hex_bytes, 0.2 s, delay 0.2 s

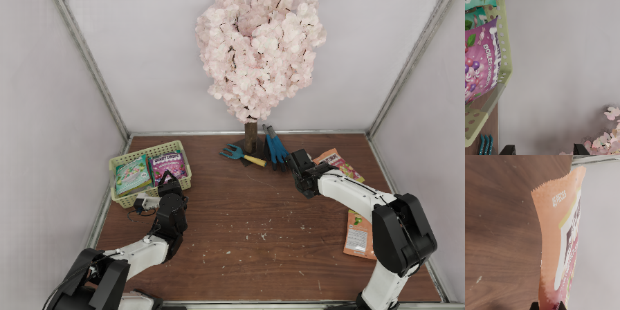R 322 738 523, 66 53 53, 51 -84 20, 10. L -224 695 488, -29 9 95, -5 -100 8, 40. Camera 882, -2 76 64, 100 2 0

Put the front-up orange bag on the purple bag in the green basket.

7D475D6F89547788F4FFF7A27DD6D67EC77298A7A5
